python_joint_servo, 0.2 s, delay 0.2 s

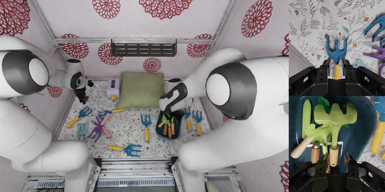R joints 7 -4 3 -163 -7 142 -25, 279 -262 78, -28 -13 -95, -4 -99 14, 32. L joints 0 3 8 -143 16 139 -13, 426 401 129, -14 17 -97, -58 -81 -5, 23. Camera -129 -35 868, 63 -2 -78, -2 -100 1
right.servo_j([0.130, -0.064, 0.059, -2.844, -0.114, 2.471, -0.434])
right.gripper.move(0.032)
left.servo_j([0.005, 0.057, 0.146, -2.501, 0.276, 2.421, -0.235])
left.gripper.move(0.023)

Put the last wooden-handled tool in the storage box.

right.servo_j([0.157, -0.298, 0.053, -2.802, -0.047, 2.203, -0.490])
left.gripper.move(0.022)
